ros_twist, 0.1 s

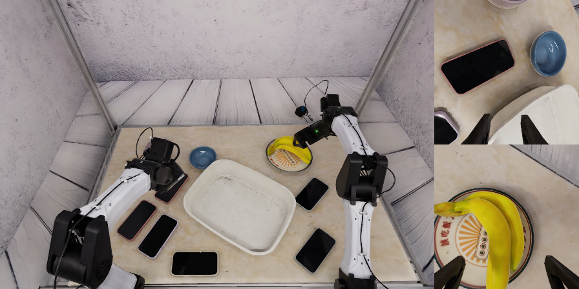R 570 -294 106, 39 27 -88, 55 -83 -1, 87. L 362 212 136, 49 -12 -86, 53 -75 41, 33. Camera -146 37 885, 66 2 -75, 1 -100 -2

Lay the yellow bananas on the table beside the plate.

right_twist: {linear: {x: 0.000, y: 0.000, z: 0.000}, angular: {x: 0.00, y: 0.00, z: 0.00}}
right_gripper: {position: 0.087}
left_twist: {linear: {x: 0.017, y: -0.019, z: 0.004}, angular: {x: 0.00, y: -0.04, z: 0.11}}
left_gripper: {position: 0.032}
